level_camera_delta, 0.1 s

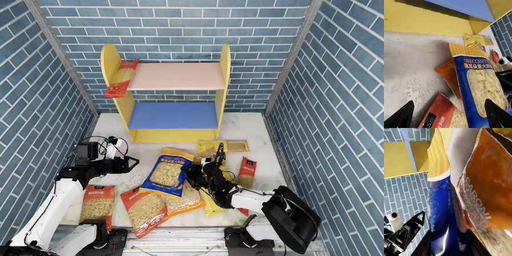R -32 759 371, -76 39 52, 27 92 -29, 40. L -271 696 387, 59 62 52, 80 -53 -28, 91. Camera 881, 0 77 64, 100 0 0

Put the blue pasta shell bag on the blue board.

R554468506510538509460 L546485495494479462502
